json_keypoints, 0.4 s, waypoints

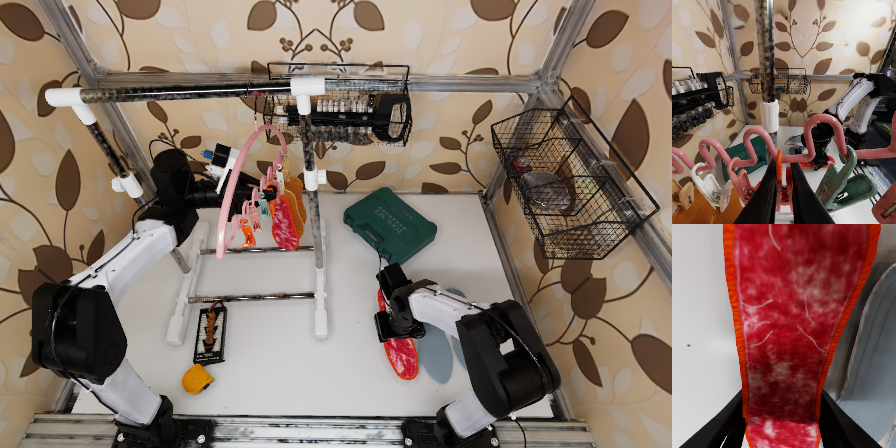R 241 -208 14, 12 2 -99, 18 -98 0, 63. L 382 77 375, 5 -100 0, -100 -5 1, 14. Camera -120 -65 887, 64 1 -77, 1 -100 0
{"right": {"points": [226.7, -210.7, 133.5, 233.9, -167.1, 14.5, 248.9, -248.4, 14.3]}, "left": {"points": [376.3, 197.3, 375.2, 365.2, 76.6, 375.0, 399.1, 78.3, 374.6]}}

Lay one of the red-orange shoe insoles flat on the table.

{"right": {"points": [226.7, -209.1, 160.1, 233.0, -153.3, 41.1, 252.5, -259.3, 41.3]}, "left": {"points": [364.7, 197.5, 375.1, 335.7, 75.9, 375.1, 405.5, 79.3, 374.1]}}
